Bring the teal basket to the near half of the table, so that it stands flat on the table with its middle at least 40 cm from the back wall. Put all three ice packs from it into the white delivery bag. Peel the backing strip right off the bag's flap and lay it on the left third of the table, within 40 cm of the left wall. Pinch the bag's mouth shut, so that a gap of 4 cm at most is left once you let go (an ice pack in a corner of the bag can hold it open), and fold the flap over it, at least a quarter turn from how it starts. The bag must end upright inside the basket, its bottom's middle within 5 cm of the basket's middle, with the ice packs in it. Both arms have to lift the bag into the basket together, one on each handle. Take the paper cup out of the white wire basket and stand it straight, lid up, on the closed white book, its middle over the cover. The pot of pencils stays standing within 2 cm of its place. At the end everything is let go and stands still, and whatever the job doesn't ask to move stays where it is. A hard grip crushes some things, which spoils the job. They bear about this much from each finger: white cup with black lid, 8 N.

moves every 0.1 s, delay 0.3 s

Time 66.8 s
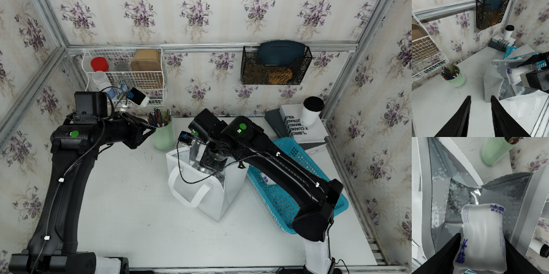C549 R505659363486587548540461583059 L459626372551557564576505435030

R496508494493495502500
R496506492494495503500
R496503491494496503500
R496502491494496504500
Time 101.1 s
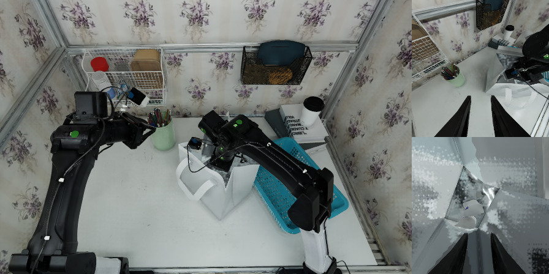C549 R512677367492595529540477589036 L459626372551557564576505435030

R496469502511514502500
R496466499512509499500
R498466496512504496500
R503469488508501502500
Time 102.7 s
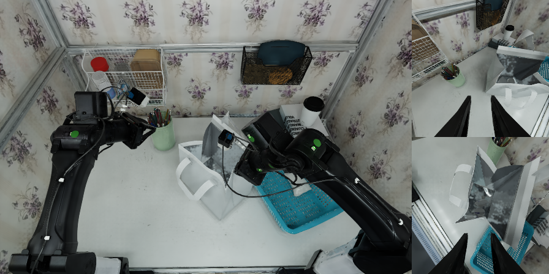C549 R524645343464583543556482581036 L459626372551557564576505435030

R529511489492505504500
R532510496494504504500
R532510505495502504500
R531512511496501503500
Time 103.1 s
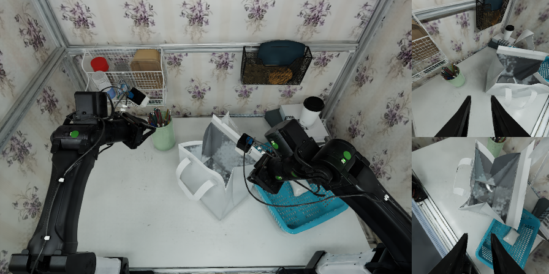C549 R533644337461582542561489579036 L459626372551557564576505435030

R528514516496498502500
R527514518497496502500
R528514522498496502500
R518511516498495501500
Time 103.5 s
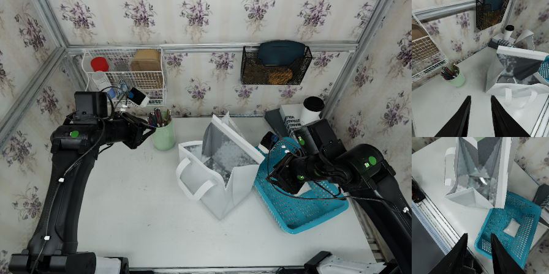C549 R545646339461582542568495573036 L459626372551557564576505435030

R516514517498495501500
R519517519498497501500
R525519522498500501500
R527522525500503500500
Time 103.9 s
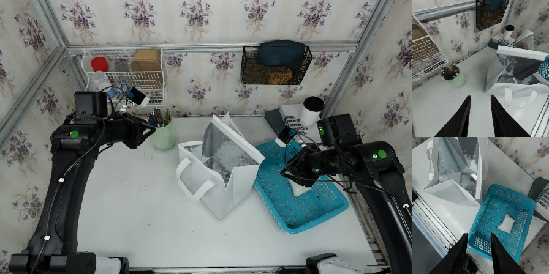C549 R556648345461582542571497571036 L459626372551557564576505435030

R525524527501504499500
R520520524502504499500
R521521526504508498511
R524524528505511497511
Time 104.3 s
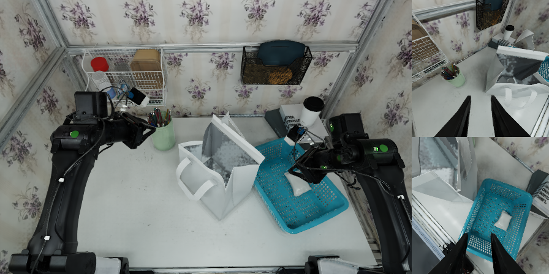C549 R565654350463583542574499567036 L459626372551557564576505435030

R520521524505510497507
R523520524507514495509
R525521525509518494508
R529528526509523493512
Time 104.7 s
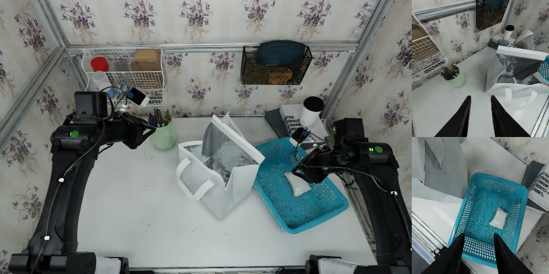C549 R571662355468584544579498561047 L459626372551557564576505435030

R531531528509527493508
R531531530510527492517
R530530530511527492513
R522517526511520494507
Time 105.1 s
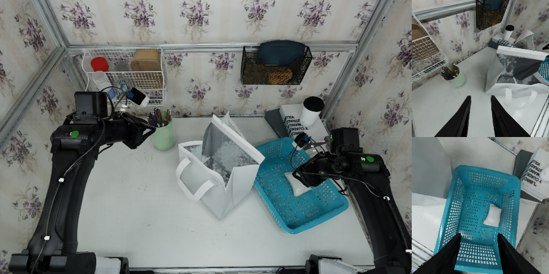C549 R577672359480584551587491548060 L459626372551557564576505435030

R519517524511517495500
R517518523511515495500
R514521519509513496500
R510521516507510497500
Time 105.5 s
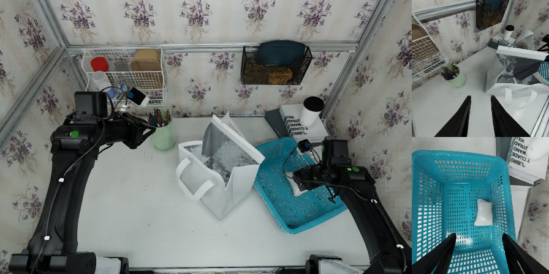C549 R585684364498583556595484528075 L459626372551557564576505435030

R506517515507506498500
R504518514506504498500
R503517512504503499500
R502514511504502499500
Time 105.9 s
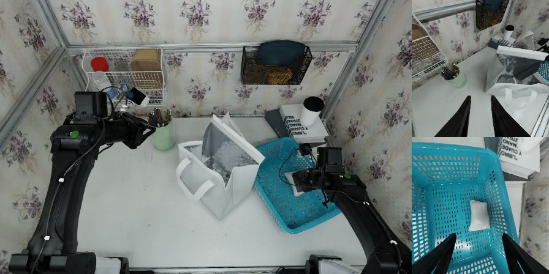C549 R588691367506580560596480517075 L459626372551557564576505435030

R502511510504502499500
R502511509503502499500
R502511508503502499500
R501511508502502499500
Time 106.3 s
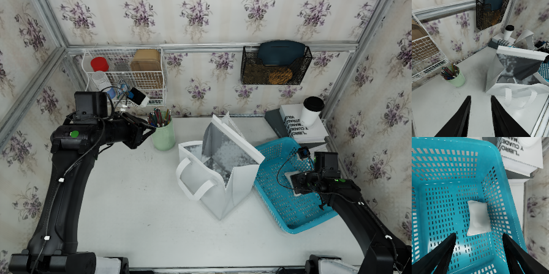C549 R589696368507579561597479515075 L459626372552557564576505435030

R501512506
R501509507
R501506506
R501504506
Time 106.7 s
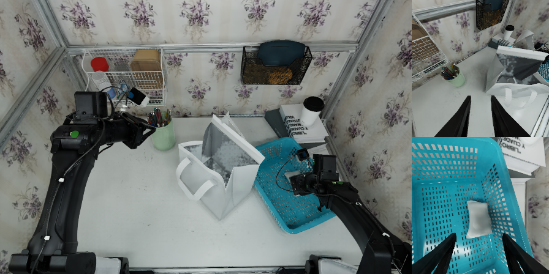C549 R589699368508578562597479515075 L459626372552557564576505435030

R501503505
R501504505
R501504505
R501504504
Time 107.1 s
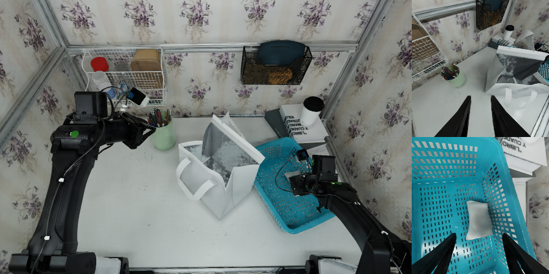C549 R589700369508578562597479514075 L459626372552557564576505435030

R500502502
hold
hold
hold
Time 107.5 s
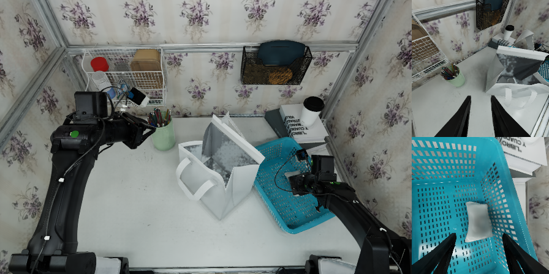C549 R589701370509577563597478513075 L459626372552557564576505435030

hold
hold
R503510503500494500500
R507520506500489500500
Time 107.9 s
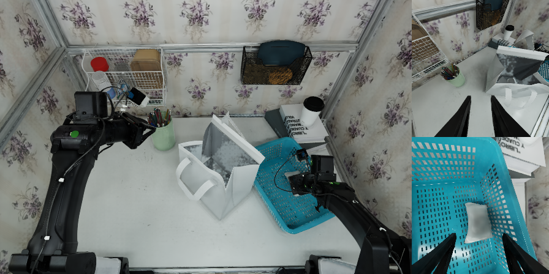C549 R589701370509577563597478513075 L459626372552557564576505435030

R507528508500486500500
R506527509501486500500
R500513510503488500500
R498508511505491500500
R498507511505494500500
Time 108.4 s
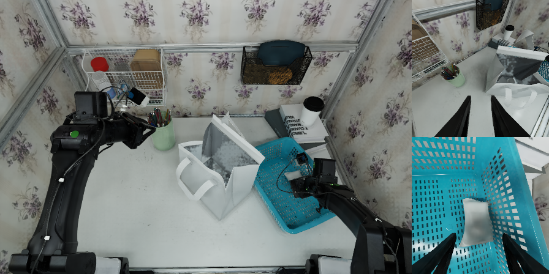C549 R592709370506579561596479519075 L459626372552557564576505435030

R499512508503496500500
R500509505502497500500
R501506505502497500500
R501504505503497500500
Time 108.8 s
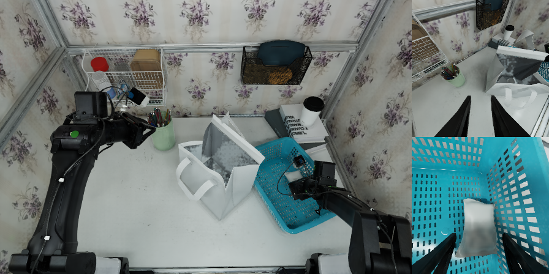C549 R591714372502578562594478525075 L459626372552557564576505435030

R501506504502498500500
R501508503
R502508503
R502508504
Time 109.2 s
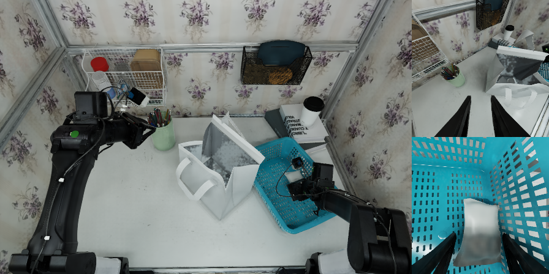C549 R591716373501578563594478526075 L459626372552557564576505435030

R502506502501499500495
R502505500500499500495
R501505498499498500490
R501505497498498500490
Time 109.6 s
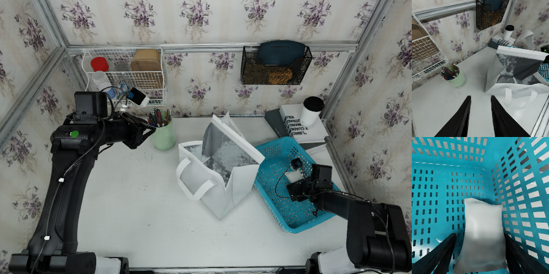C549 R591718374501576564594477526074 L459626372552557564576505435030

R500505497498498501490
R499505497498498501490
R499505497498499501490
R499504497498499500490
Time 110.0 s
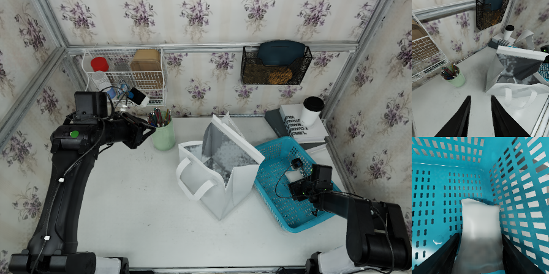C549 R591718375501576565594477525063 L459626372552557564576505435030

R499504497498499500495
R499503497498499500495
R499503497498500500495
R499503497498500501505
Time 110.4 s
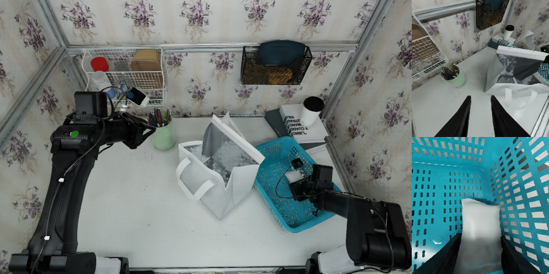C549 R591719375501576565594477526059 L459626372552557564576505435030

R500503497
R499503497
R499503497
R499503497
R499503497
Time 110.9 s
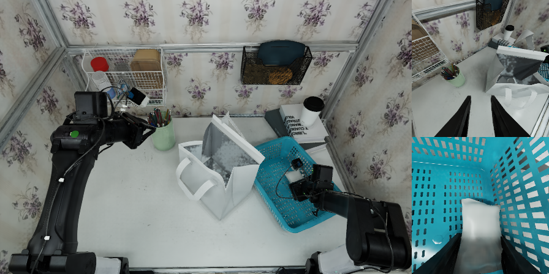C549 R591719375500576565594477526059 L459626372552557564576505435030

R499503497
R500502497
R500501498
R500501498
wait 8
R500487499
R500472499
R500452499
R501435503
R502417513508500498500
R502428520512500497500
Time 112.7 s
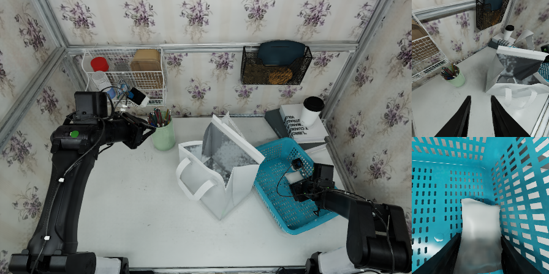C549 R591718371499580560594480528059 L459626372552557564576505435030

R502427518512500497500
R498429510510497498500
R493417509511494499500
R494426513515495498500
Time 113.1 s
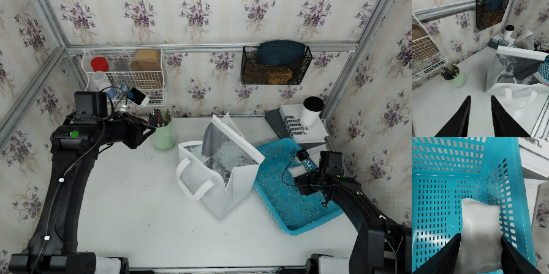C549 R591702369498583556594482529059 L459626372552557564576505435030

R487427507515490499500
R480431500513486500500
R472423495513481501500
R477431502516485500500
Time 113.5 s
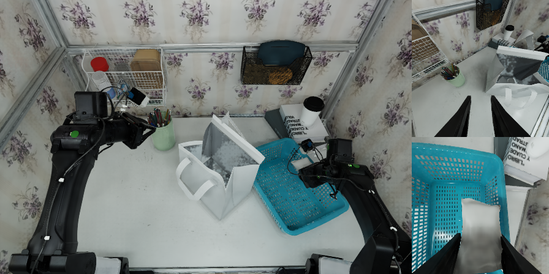C549 R590687368496583555593484532059 L459626372552557564576505435030

R473432496516482501500
R469434490514480502500
R463426486514476503500
R459421484516473504500
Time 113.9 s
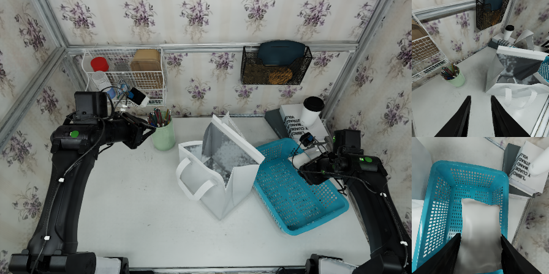C549 R583674362485583554589487545059 L459626372552557564576505435030

R457424481515473504500
R454434478513475504500
R452442477510477503500
R454455479508483502500
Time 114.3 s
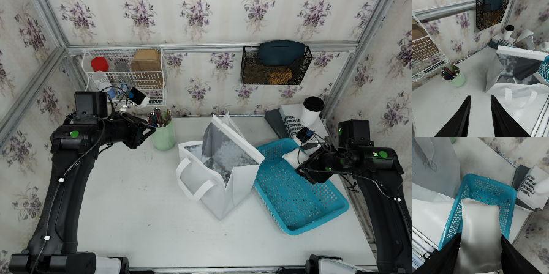C549 R573657355471581551578489562059 L459626372552557564576505435030

R457462482508488502500
R463469487508494502500
R466473492509500501500
R465475496509504500500
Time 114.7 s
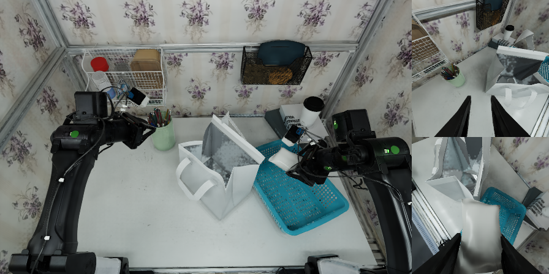C549 R558644343457580541560491580059 L459626372552557564576505435030

R463476499510506501500
R461477507511508501500
R459478514512510502500
R465478519513510504500
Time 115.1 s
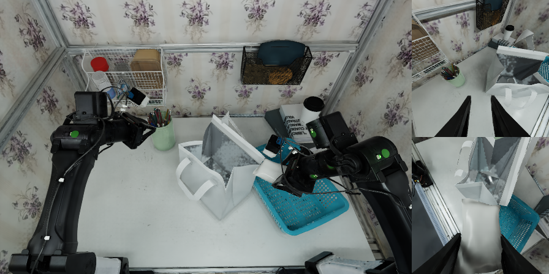C549 R546643333457584532551493586059 L459626372552557564576505435030

R464479528514510506500
R462478535515509507500
R463474535516507509500
R460475541518505510500
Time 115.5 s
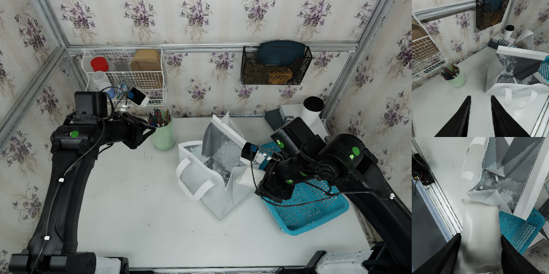C549 R536645330465589530550491586059 L459626372552557564576505435030

R460476545519504510500
R461474544519504510500
R457475548519503510500
R455476549519502510500
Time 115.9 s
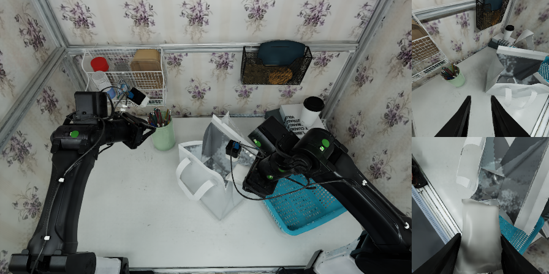C549 R529648336471591531552488584059 L459626372552557564576505435030

R458474547519502510500
R464478545520502506500
R470482543520503502500
R481487539520504496500
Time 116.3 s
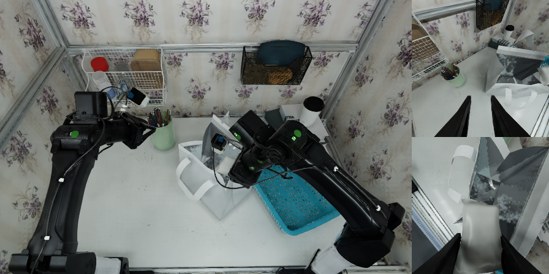C549 R521651345475591534553483583059 L459626372552557564576505435030

R490492536520506492500
R493495532516505493500
R492495528513504497500
R493496527511504499500
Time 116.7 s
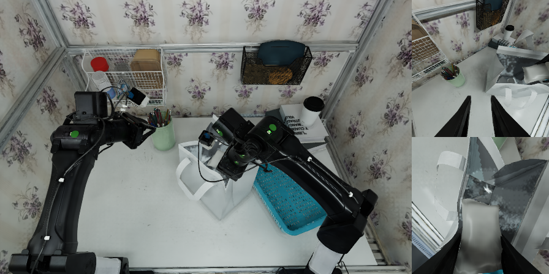C549 R517656353484591539552474582059 L459626372552557564576505435030

R492499524508504501500
R492500522507503502500
R492501521505503501500
R493503520504503501500
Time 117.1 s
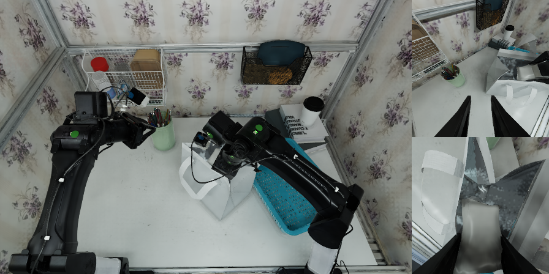C549 R515659357491590543551467580059 L459626372552557564576505435030

R493505520503503501500
R493507519503503501500
R493509519502502501500
R493508518502502501500
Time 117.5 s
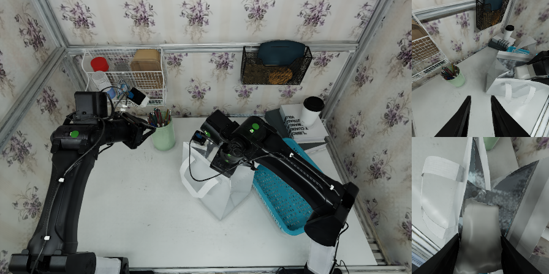C549 R514659359491590543551467579059 L459626372552557564576505435030

R493508517502502501500
R494507516502502501500
R494507515503502501500
R494507515503502501500
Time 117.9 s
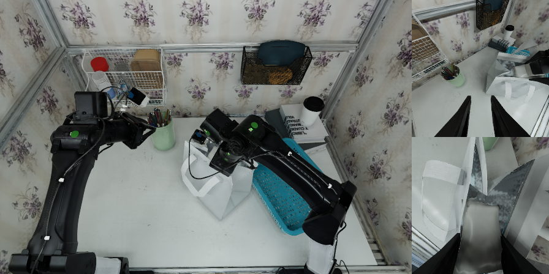C549 R514660360491590543552468579059 L459626372552557564576505435030

R494507515503502501500
R494507515503502500500
R494507515503502500500
R494507515503502500500
R494507515503502500500
R494507515503502500500
R494507515503502500500
R494507515503502500500
R497503509502501500500
R499499503500500500500
R497498499
R495497496
R491496495502500502500
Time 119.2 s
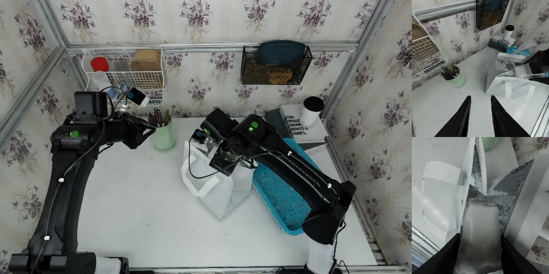C549 R514660360491590542552468579059 L459626372552557564576505435030

R487496495503501503500
R482495494504501504500
R479494492504501505500
R477494491504501506500
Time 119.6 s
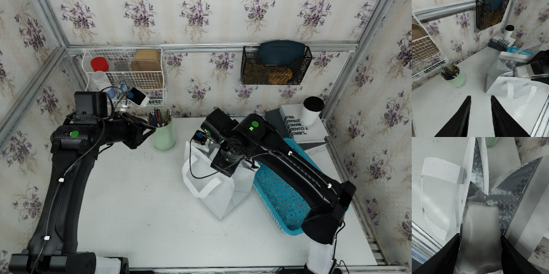C549 R515660359493591541551468580059 L459626372552557564576505435030

R476494491503500507500
R478493494503500508500
R480492496502500509500
R482485498503500510500
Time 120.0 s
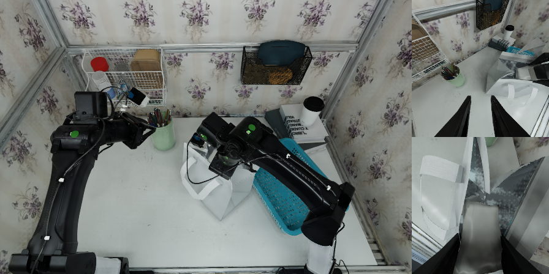C549 R514659357495590543551465579059 L459626372552557564576505435030

R482477498505500513500
R481470499506500515500
R480465501509500516500
R480459503510500518500
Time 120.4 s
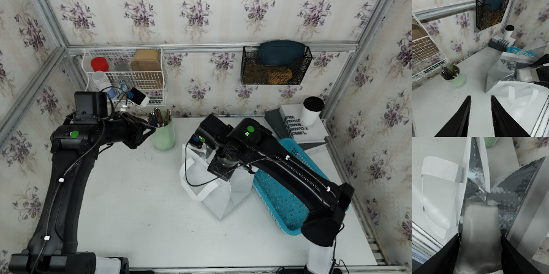C549 R514659355495590543551466578059 L459626372552557564576505435030

R481454507513500519500
R483458510513501517500
R484464510513501515500
R484468510512501514500
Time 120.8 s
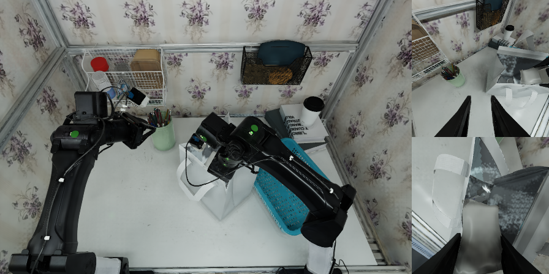C549 R513655352491591541552469580059 L459626372552557564576505435030

R485470510512501514500
R485470510512501514500
R485470510512501514500
R485471510511501513500
